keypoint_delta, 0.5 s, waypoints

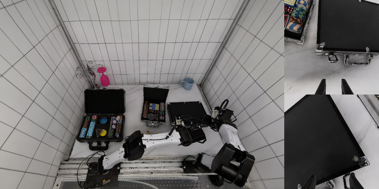R 464 785 404, -2 80 60, 88 30 -37, 49. L 251 754 326, 16 72 67, 97 -25 4, 22. Camera 888, -1 77 64, 100 1 0

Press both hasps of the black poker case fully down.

R511502500500526463492486520 L519533558495505497503502498
